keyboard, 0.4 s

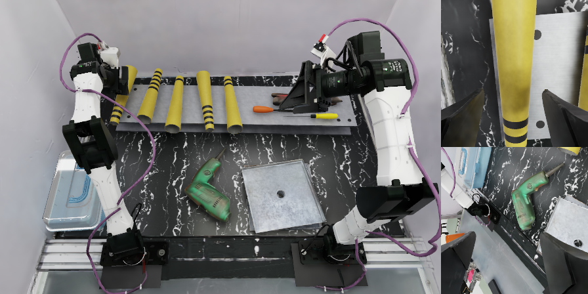R 179 578 472, -79 54 30, 62 70 37, 73. L -391 808 733, 5 77 63, 100 0 -9, 67. Camera 940, -1 86 51, 100 1 0

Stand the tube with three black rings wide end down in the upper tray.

L> a3 f20 w8 x2
